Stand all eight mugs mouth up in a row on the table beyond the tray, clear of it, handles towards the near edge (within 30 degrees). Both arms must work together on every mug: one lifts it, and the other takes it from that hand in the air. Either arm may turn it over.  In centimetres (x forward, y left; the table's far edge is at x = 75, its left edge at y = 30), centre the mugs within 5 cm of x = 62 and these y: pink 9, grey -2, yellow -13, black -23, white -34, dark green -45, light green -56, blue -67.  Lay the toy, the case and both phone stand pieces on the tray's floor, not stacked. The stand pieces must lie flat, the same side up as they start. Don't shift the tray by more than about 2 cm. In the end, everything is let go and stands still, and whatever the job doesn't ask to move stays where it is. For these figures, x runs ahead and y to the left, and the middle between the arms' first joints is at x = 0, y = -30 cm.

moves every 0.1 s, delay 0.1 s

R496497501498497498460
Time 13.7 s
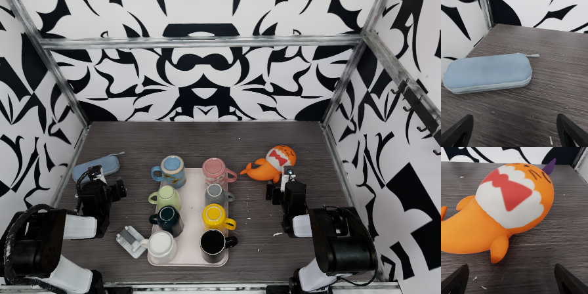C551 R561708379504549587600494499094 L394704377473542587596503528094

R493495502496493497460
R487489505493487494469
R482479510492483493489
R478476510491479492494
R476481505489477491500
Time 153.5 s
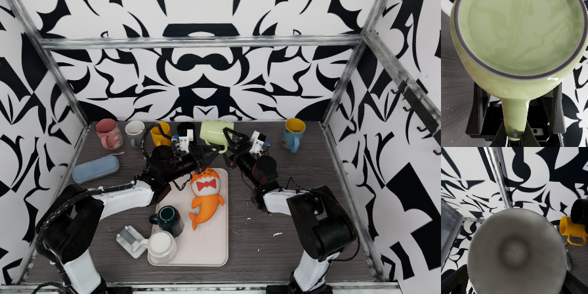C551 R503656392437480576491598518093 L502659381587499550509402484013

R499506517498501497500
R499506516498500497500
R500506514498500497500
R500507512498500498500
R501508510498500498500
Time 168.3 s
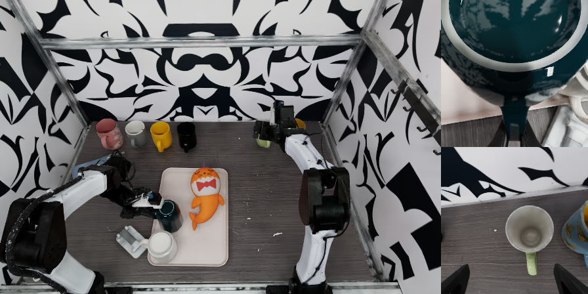C551 R545682422482566573597524503093 L444701346555583491483501401015

R490477490507501514500 L503461506
R492476491507501513500 L503462505
R493475492507501512500 L504460504497499499490
R493476489506501512500 L505450510498498498490
R495477491506501509500 L505458509500498498490
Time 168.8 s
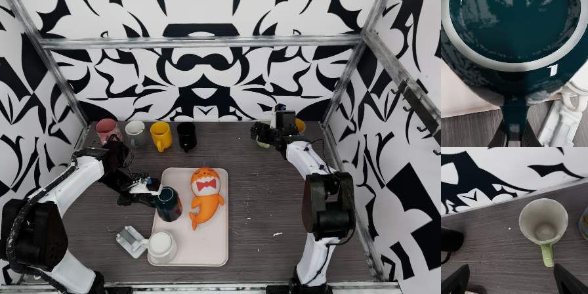C551 R542680418473561575592538502093 L445688351555583491484500401015

R494476489506501511500 L510462508497493494490
R492476486507501514500 L515465506493488490490
R489477483507501516500 L522465510491484486490
R488475483507500517500 L527464514492481482490
R487472485508500518500 L531466515492480479490
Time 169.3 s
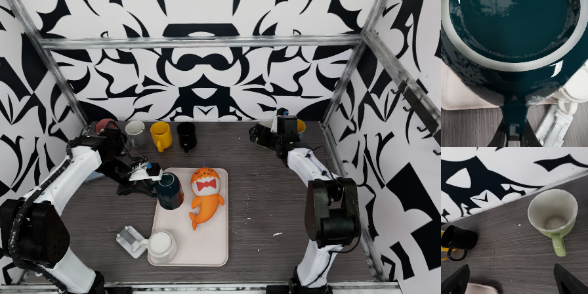C551 R539679414466555576586551502093 L447680354559580492498492400015

R486472485508500518500 L532467517492479478490
R486472484508500519500 L532467519493479477490
R486473483508500519500 L532467518493480477490
R486472483508500519500 L532465518494480477490
R485472483508499518500 L532461519495481477490
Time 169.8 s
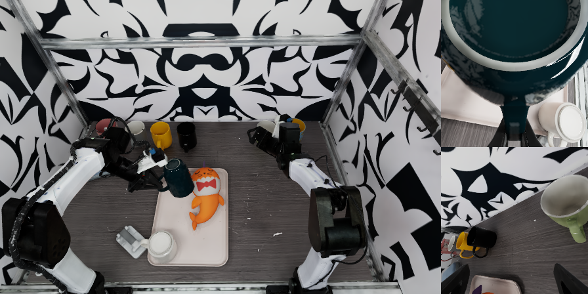C551 R536676408457545579574567502093 L456678358572570498524473407015

R484471483508499518500 L532457520496482476490
R483472482508498518500 L532454522497482475490
R483472482508498519500 L531453523498483475490
R484473482508498519500 L531452523498484475490
R484472481508498519500 L531449524499484474490
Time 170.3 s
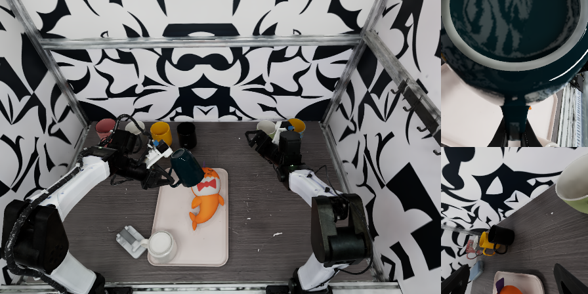C551 R531674403450533580559581504093 L465677362581558507542450424015

R484472481508498519500 L530447524500485474490
R484471481508498518500 L530445524501485474490
R484470481508498518500 L529442526503486474490
R485471480508498518500 L529440526504486474490
R485472480508498519500 L528438527505486474490
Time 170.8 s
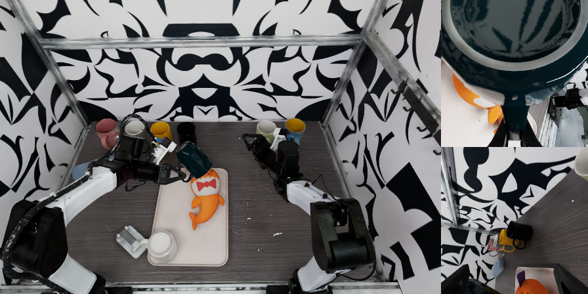C551 R525671397444520580541591507093 L474677367588545516547427450015

R485472480507498519500 L528437527506486474490
R485472480507498519500 L527439529506485475490
R485471480508498519500 L525442531507483475490
R485471480508499518500 L524445532506482475490
R485472481507499518500 L523449532506481475490
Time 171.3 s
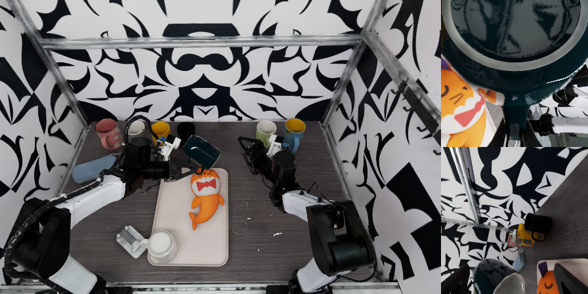C551 R519668391438506578521597510093 L484672370592531526537412472015

R486473483507499518500 L522447532507482475490
R493476487506501514500 L515445528511485479490
R495480490505502513500 L512441527514486479490
R495486491504502511500 L509440524516486480490
R494489491503501510500 L509441523517487480490
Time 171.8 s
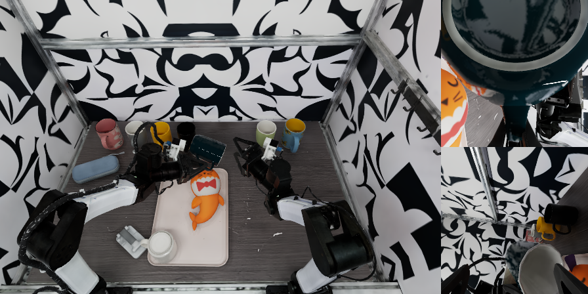C551 R513662386436492576505599514093 L491673375590523536528404492015

R495493492502501509500 L509444520516488482490
R498495495501502507500 L505444518518490484490
R498496495501502506500 L504442517519490484490
R497496495501502506500 L504441517519490484490
R496497494501502507500 L505442517519490483490
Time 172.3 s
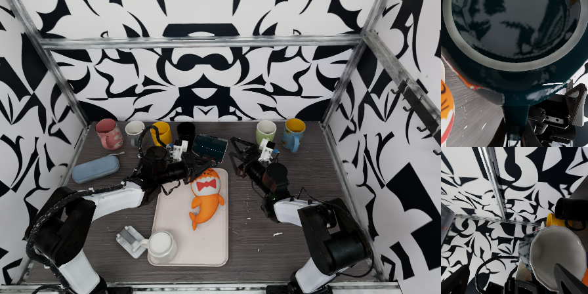C551 R510660385436487575497599515093 L494673377589519542521402500015

R498498495501502505500 L504443515519492485490
R501499496501502504500 L501442514520493486490
R504498497501503503500 L498441513522493488490
R504499497501503502500 L498439513523494488490
R503500497 L498440512523495489490
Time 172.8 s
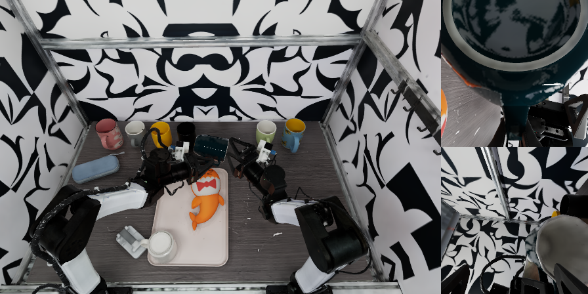C551 R509659384436484575494599515093 L496674378588518545518402503015

R503501497 L498441511523495489490
R502499498 L499442510522496489490
R502498499 L499445508521497490490
R501497499 L500449506519498491490
R501498499 L500455503517499492490
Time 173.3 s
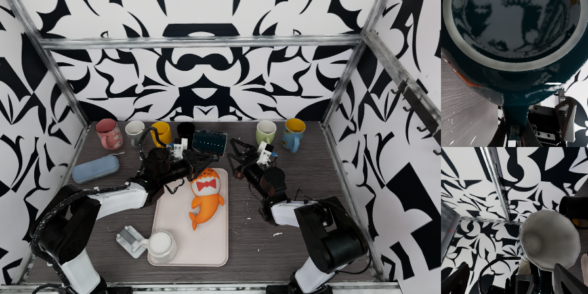C551 R509660384438483577493599516093 L495669381586511549515401496015

L500463501514500493490
L499472499510500495490
L500481498507501496490
L500489498504501498490
L500497499
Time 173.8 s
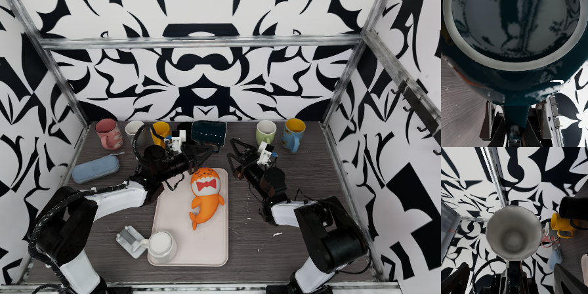C551 R509660384438483577493599516093 L496659381586499550509402484015

L500502499
L500504500
L500504500
L500504500
L500504500
L500504500
L500503500
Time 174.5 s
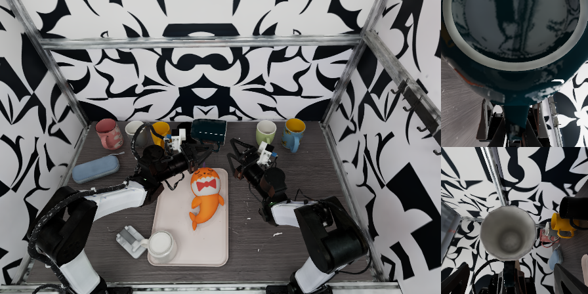C551 R509660384438483577493598516093 L496658381587499550508402483015

L501503500
L500503500
L500503500
R490500502 L500503501
R481500504 L500503500
R472499511 L500503501
R470498520 L500503501
